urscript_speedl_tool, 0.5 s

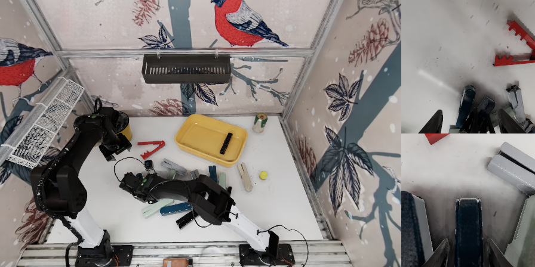R -214 848 411, -6 80 60, 99 -2 13, 41. L -347 714 488, 0 99 16, 76 -11 65, 60. Camera 869, 0 76 65, 100 0 0

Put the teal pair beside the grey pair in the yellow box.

speedl(in_tool([-0.003, -0.003, -0.001, 0.01, 0.00, 0.00]), a=5) # right
rq_move(191) # right
speedl(in_tool([0.000, 0.000, 0.000, 0.00, 0.00, 0.00]), a=5) # left
rq_move(87) # left
